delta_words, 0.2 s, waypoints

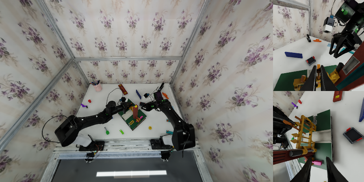R 65 715 408, -70 68 22, 63 46 62, 30. L -51 681 421, 86 16 49, 50 -9 -86, 7. Camera 883, 0 76 65, 100 0 0

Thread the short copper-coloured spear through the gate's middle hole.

R right 0 tipaway 0 open 1 L up 8 near 3 tipaway 2 ccw 2 tipright 2 close 7
